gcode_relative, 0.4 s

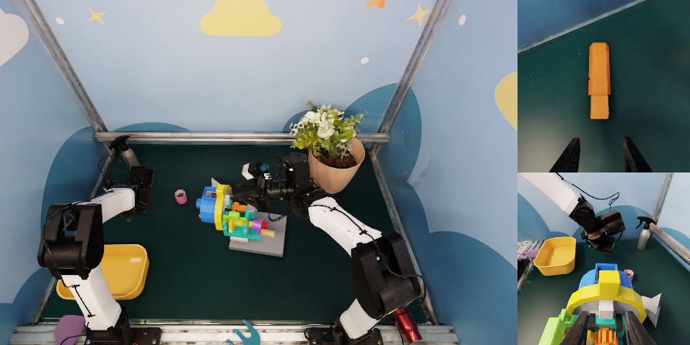R 345 -12 245, 15 96 -25, 99 -15 2, 37. L 413 403 53, 32 58 -75, 88 -47 1, 41. Camera -117 -63 898, 63 0 -77, 0 -100 0

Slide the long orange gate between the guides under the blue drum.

T1 G91 G1 X0.0 Y0.0 Z0.0 A0.0 B0.0 C0.0 S36.6
T2 G91 G1 X0.0 Y0.0 Z0.0 A0.0 B0.2 C0.1 S41.5
